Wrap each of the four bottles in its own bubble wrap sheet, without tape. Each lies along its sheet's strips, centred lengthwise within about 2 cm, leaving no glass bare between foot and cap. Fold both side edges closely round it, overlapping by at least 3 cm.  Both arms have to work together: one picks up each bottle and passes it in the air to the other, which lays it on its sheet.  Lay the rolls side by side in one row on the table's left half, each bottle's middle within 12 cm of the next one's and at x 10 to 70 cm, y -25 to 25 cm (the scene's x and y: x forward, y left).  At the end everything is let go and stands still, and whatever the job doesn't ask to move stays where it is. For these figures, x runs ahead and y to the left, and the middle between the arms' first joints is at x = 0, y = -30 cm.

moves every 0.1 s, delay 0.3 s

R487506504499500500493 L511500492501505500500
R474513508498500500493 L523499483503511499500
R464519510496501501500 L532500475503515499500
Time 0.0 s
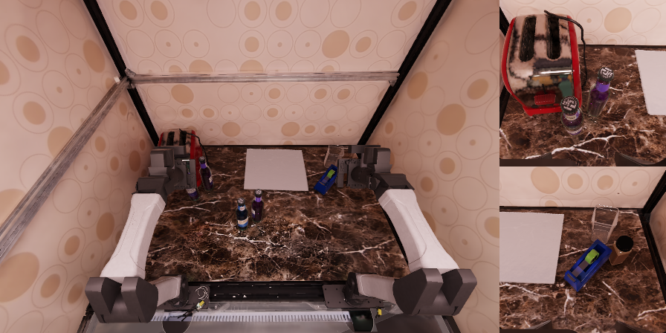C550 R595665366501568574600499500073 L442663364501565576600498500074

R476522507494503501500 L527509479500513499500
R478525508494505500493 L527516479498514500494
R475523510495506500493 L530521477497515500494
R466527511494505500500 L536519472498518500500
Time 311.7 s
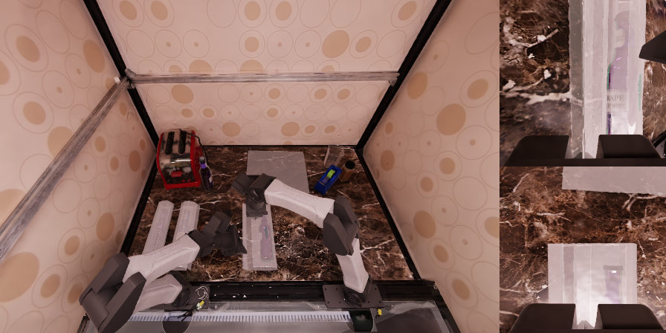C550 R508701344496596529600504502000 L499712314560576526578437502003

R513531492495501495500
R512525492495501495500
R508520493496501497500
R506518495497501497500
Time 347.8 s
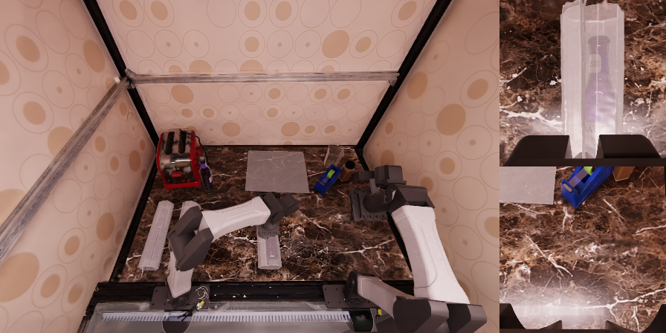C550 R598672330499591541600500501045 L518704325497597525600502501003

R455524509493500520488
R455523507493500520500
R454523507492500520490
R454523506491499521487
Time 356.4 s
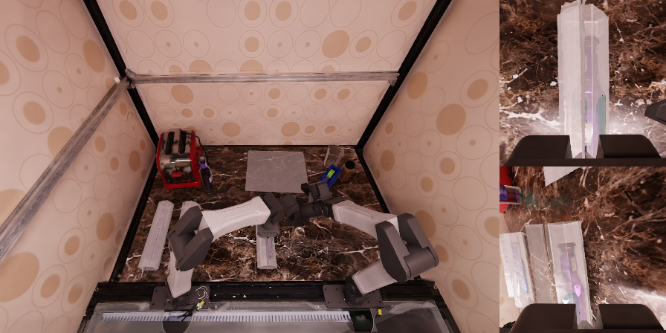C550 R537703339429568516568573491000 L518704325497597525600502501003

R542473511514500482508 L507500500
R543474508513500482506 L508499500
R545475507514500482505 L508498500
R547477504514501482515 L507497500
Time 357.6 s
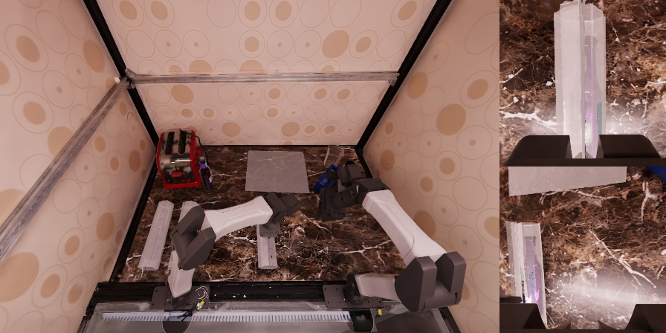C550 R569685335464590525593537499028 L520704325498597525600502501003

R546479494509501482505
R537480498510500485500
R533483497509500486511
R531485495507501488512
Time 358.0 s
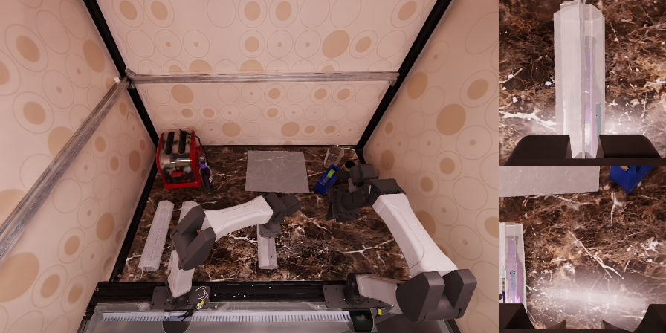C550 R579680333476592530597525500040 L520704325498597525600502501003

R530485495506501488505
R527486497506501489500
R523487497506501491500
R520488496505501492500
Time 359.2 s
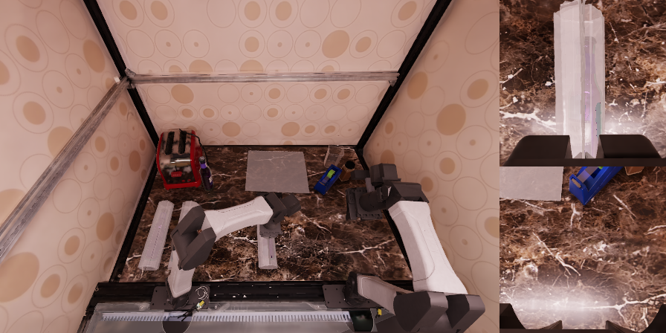C550 R595674330495593537600504503050 L520704325498597525600502501003

R508492498504501497500
R508492498504501497500
R506493499503501498500
R504496499
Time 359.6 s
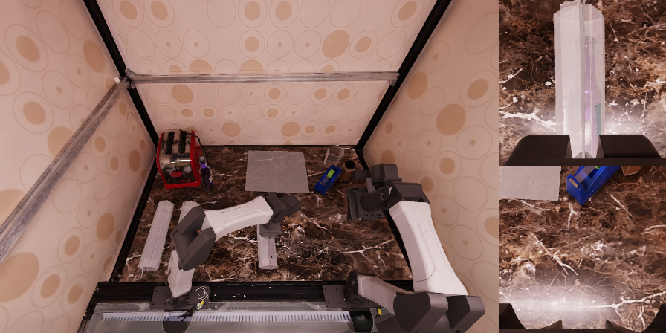C550 R596673330496593538600503502050 L520704325498597525600502501003

R502499499
hold
hold
hold
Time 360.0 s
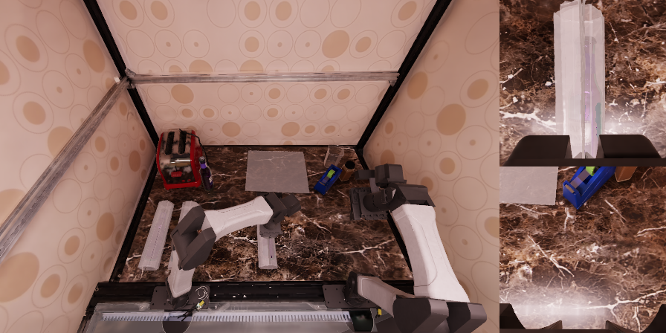C550 R597671330498591541600501502050 L520704325498597525600502501003

L501500500
L503499500
L505499500
L506499500
L508499500500499499514
L510498501500499499512
L511498500500499499526
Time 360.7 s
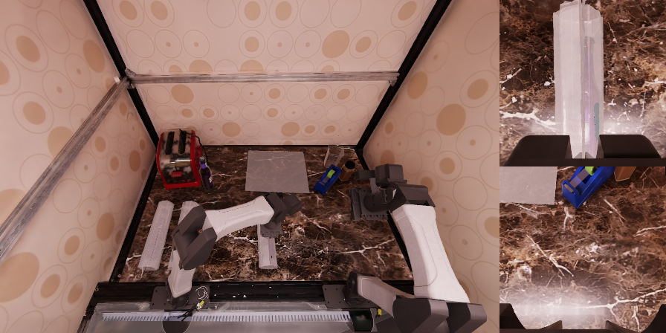C550 R598671330499591541600501502050 L521704325497597525600502501003

L511498501500499499512
L514500501500499502507
L518501501500499504500
L522503502500499504500
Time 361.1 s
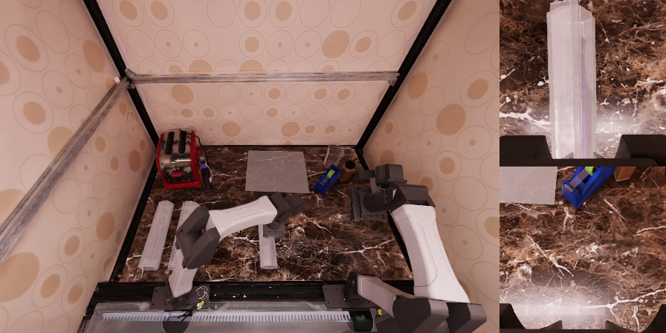C550 R598671330499591541600501502050 L524703325498597525600502501027

L522503503501498504500
L524502504501498501500
L526501505502498499500
L524497504502498495494
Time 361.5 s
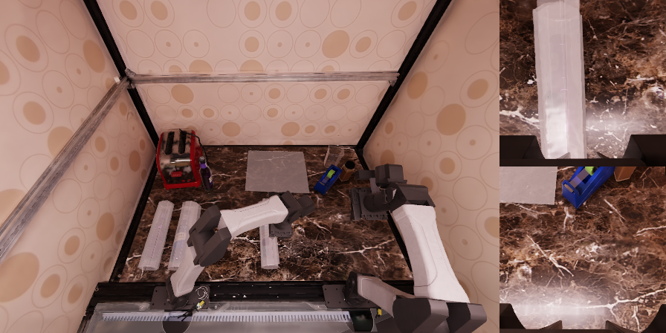C550 R598671330499591541600501502050 L530703324493597523600507499030

L522495503501498493494
L514485503501498493500
L510477503500498493500
L506472501500498494500
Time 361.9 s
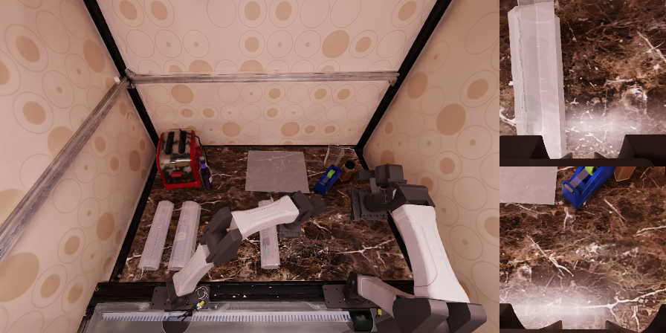C550 R598671330499591541600501502050 L537703325494597524600506500024

L504468500499498493500
L504476501499498494500
L503484501499499495500
L501489501500499496500
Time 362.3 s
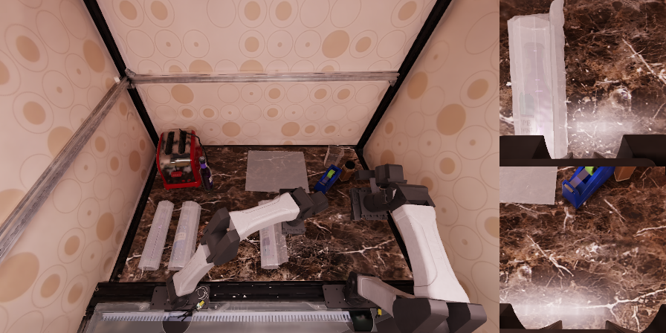C550 R598671330499591541600501502050 L540697326498597525600502500024

L500491501500498497500
L499491501500498497500
L500491502500498497500
L499491501500499497500
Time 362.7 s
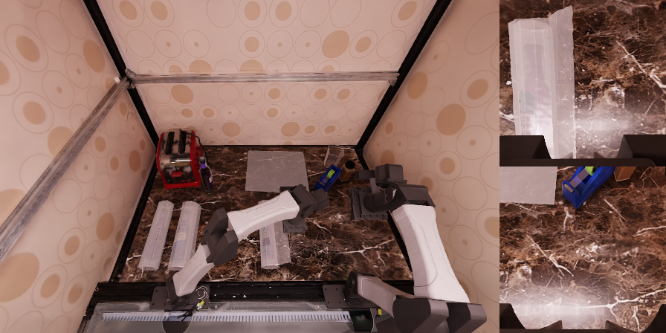C550 R598671330499591541600501502050 L541695325500597525600500500024

L500492501
L500492501
L499493501
L499497501
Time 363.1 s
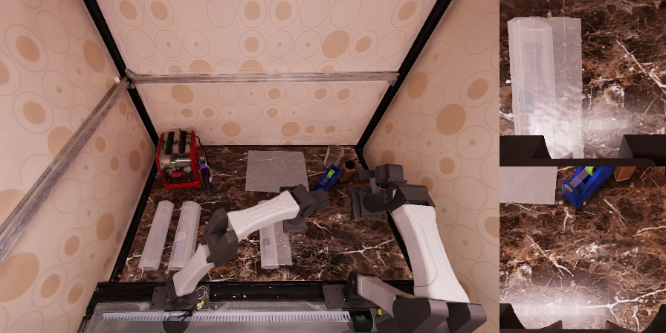C550 R598671330499591541600501502050 L541694325501597525600499501024

hold
L499502501
L499503501
L499503501
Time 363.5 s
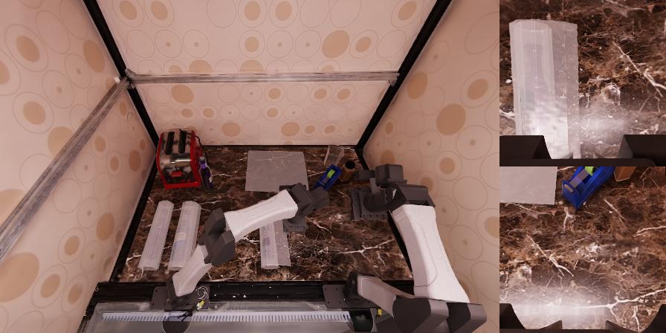C550 R598671330499591541600501502050 L541692325503597525600497501024

L499503501
L499503500
L499503500
L499503500
L499503500
L499502500
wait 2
R487506506498500504489 L489502502500500501517
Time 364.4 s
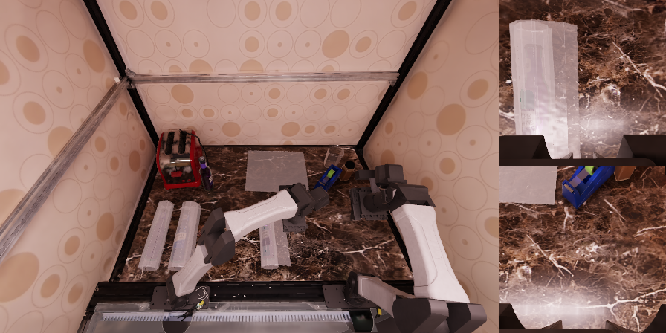C550 R598671330499591541600501502050 L541692325503597525600497501024

R474511512497500507488 L479502505500500502517
R464516516495500510500 L471499507500500502506
R459520518493500513491 L470493508501501501514
R456522516492501515488 L470491508501502501517
R455523515492501515500 L471492506501503501507
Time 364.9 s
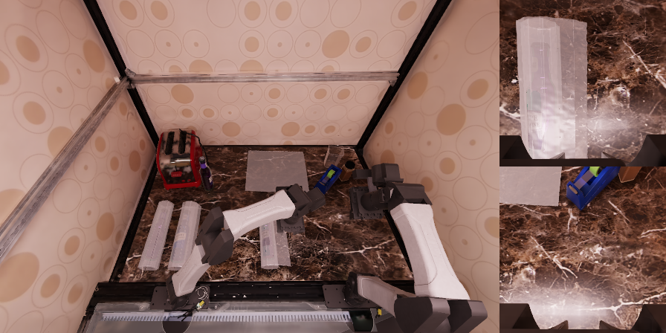C550 R594672332496591540600503502037 L537695326500597524600499502042

R454523512491501515490 L471495507501503501514
R453524512490500515488 L470496507501503502516
R454524511490500515500 L470496507501503502507
R454524510490500515493 L481496504501503501500
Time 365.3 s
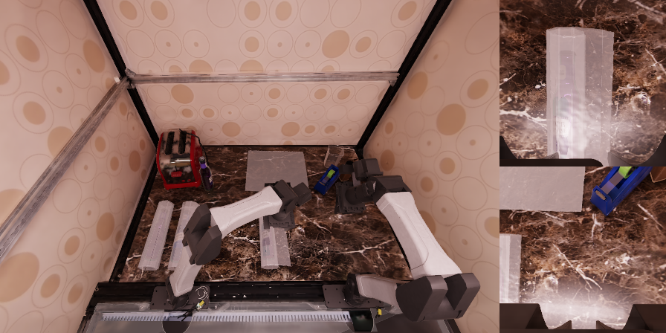C550 R583677339485592537599515503022 L527694329499597524600500504062

R453524509490500515491 L491496502501503501500
R454524509490500515500 L498496500501503500500
R454527504490500515496 L499497500
R454529501490500514495 L500497499
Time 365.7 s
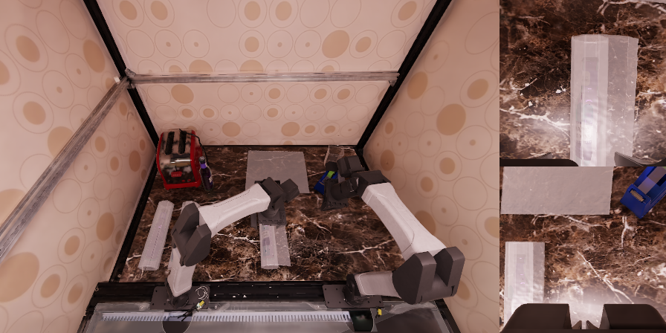C550 R570682345473590533596528503004 L519693331497597524600502504074

R461525496490499511500 L500497500
R462527492491500511500 L500497500
R461530491493500511500 L500497500
R469527489492500508500
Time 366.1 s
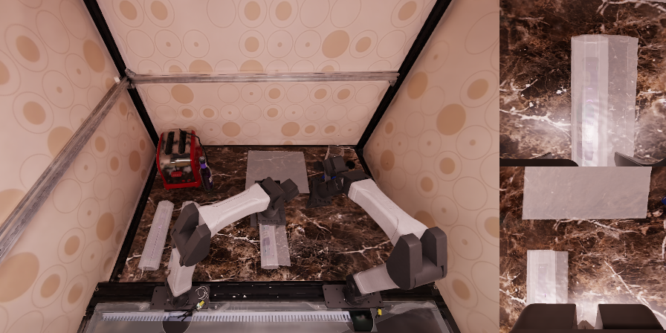C550 R557688350461587530592540503000 L518693331497597524600502502074

R469529487490500508500
R466530490492500509500
R471526488492500508500
R478529485491500508500
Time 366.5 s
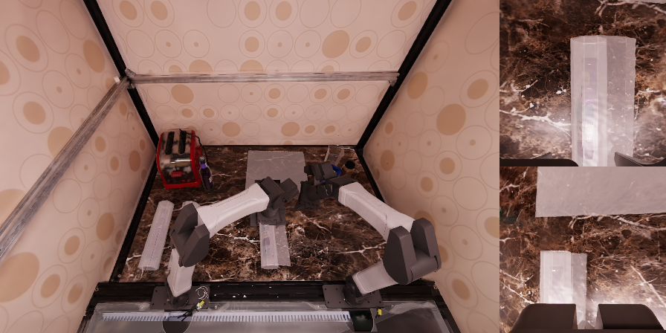C550 R547694350453583529587549503000 L518692331498597524600502501074

R483530488493500509500
R486533488492499509500
R490535484491498509500
R492532485491498510500
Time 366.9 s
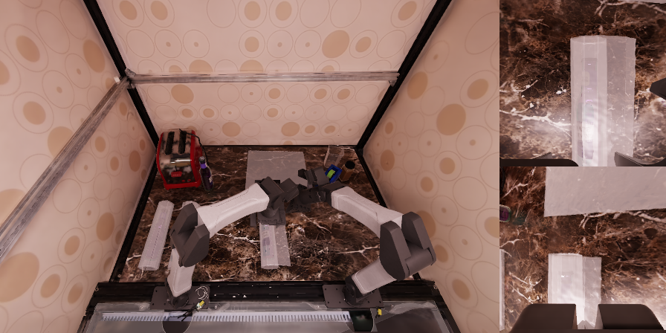C550 R540699351445578530582557503000 L518692331498597524600502501074

R493529486492498510500
R494527487492499509500
R494526487492499507500
R493524487492499504500
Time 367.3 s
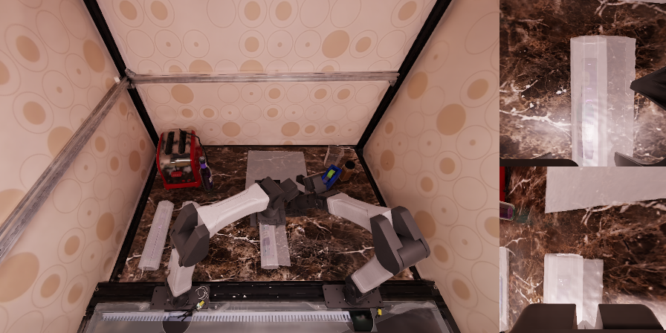C550 R536707350437573528576564504000 L518692331498597524600502501074

R491522488493500502500
R490519489494500501500
R489518488494500501500
R488517487494499500500
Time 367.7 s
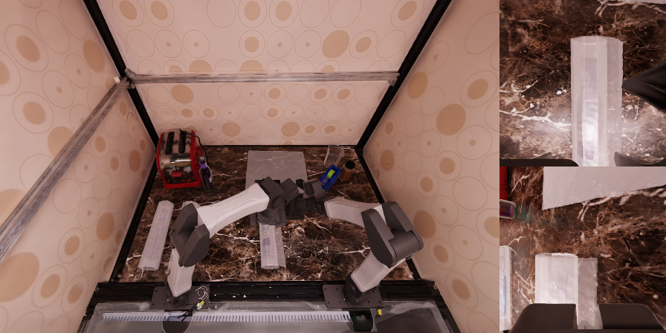C550 R535712350433569527572569503000 L518692331498597525600502501074

R489516487494499499500
R490515489494500499500
R491513491495500499500
R491512493496501499500
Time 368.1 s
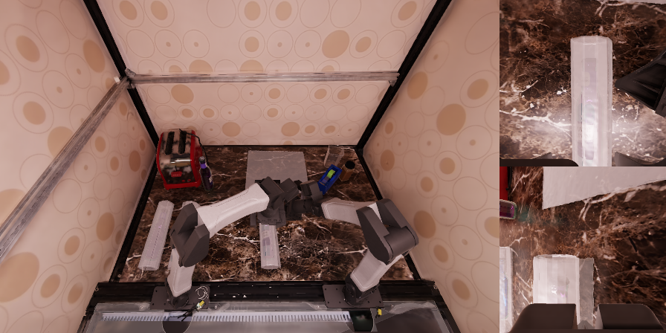C550 R532714350431568527571571502000 L518692331498597525600502501074

R491511493496500499500
R493511494497500498500
R495511494497500498500
R495510495497500499500
